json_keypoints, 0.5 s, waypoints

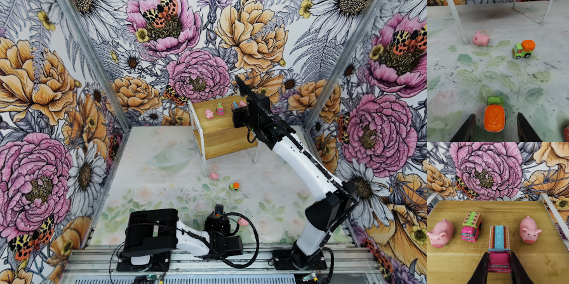R 467 -66 382, 87 28 -39, 31 -95 -1, 26. L 169 10 48, 89 -11 -45, -13 -99 -1, 43. Camera -126 42 893, 64 -1 -77, -1 -100 1
{"right": {"points": [362.4, -100.4, 429.5, 460.2, -44.3, 382.3, 474.4, -88.4, 382.0]}, "left": {"points": [62.8, 22.8, 101.8, 165.1, -21.6, 47.4, 173.1, 41.0, 48.0]}}

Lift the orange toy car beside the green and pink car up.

{"right": {"points": [409.4, -89.2, 406.3, 507.7, -35.9, 358.1, 520.3, -75.4, 357.9]}, "left": {"points": [72.4, 21.7, 90.3, 173.3, -22.3, 34.3, 181.6, 35.4, 34.3]}}
